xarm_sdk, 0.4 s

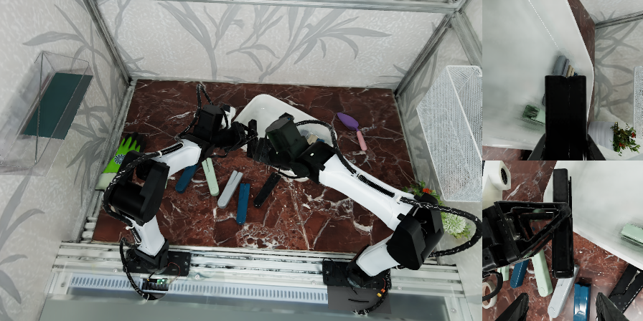R 306 0 191, 49 43 -75, 0 -87 -50, 55. L 399 36 136, 41 -79 -46, 1 -50 87, 30. Camera -134 45 950, 47 2 -88, 6 -100 1
right.set_servo_cartesian([305.9, -0.1, 191.1, -146.6, -25.4, -15.7])
right.set_gripper_position(494)
left.set_servo_cartesian([398.6, 35.6, 136.3, 118.0, -11.4, 21.8])
left.set_gripper_position(266)

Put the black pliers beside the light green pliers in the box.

right.set_servo_cartesian([327.8, 17.0, 175.7, -143.7, -29.6, -19.0])
right.set_gripper_position(505)
left.set_gripper_position(165)
